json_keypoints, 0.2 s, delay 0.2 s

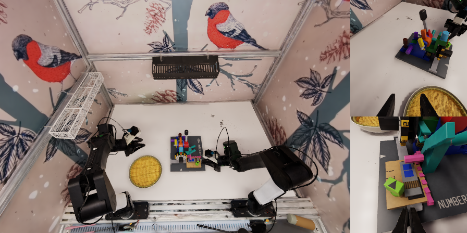R 235 -97 32, 18 82 -55, 98 -20 2, 2. L 284 242 184, 38 -77 -52, -90 -44 0, 32. Camera -119 63 883, 64 0 -77, -2 -100 -1
{"right": {"points": [213.6, -195.2, 97.8, 224.2, -95.1, 31.6, 245.6, -99.4, 32.2]}, "left": {"points": [238.1, 334.3, 246.4, 260.0, 230.4, 184.6, 307.0, 253.7, 184.4]}}

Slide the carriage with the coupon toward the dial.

{"right": {"points": [208.0, -195.2, 98.2, 214.9, -94.9, 31.7, 236.5, -98.9, 31.6]}, "left": {"points": [238.2, 334.4, 246.2, 260.4, 230.6, 184.6, 306.7, 253.5, 184.3]}}
